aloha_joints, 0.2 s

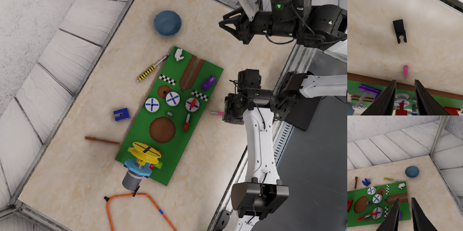R joints -1 63 62 -33 0 11, 344 -309 281, 83 -1 -56, -12 -98 -16, 24. L joints -68 138 125 -77 -3 93, 187 -127 62, 6 2 -100, -32 95 0, 35. Camera 318 72 845, 6 -12 -99, -89 -46 0
[-1.188, 2.407, 2.178, -1.339, -0.060, 1.631, 0.38, -0.009, 1.093, 1.080, -0.582, 0.000, 0.184, 0.26]

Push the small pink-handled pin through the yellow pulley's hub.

[-1.186, 2.416, 2.116, -1.257, -0.060, 1.633, 0.39, -0.009, 1.093, 1.080, -0.582, 0.000, 0.184, 0.25]
